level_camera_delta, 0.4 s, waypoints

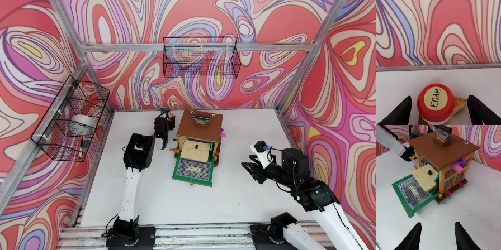R 234 646 340, -56 51 65, 77 2 64, 43. L -142 854 756, 0 25 97, 100 1 0, 70. Camera 905, 0 77 63, 100 1 0

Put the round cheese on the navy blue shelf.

R500500500500500500499 L496506501499500500501
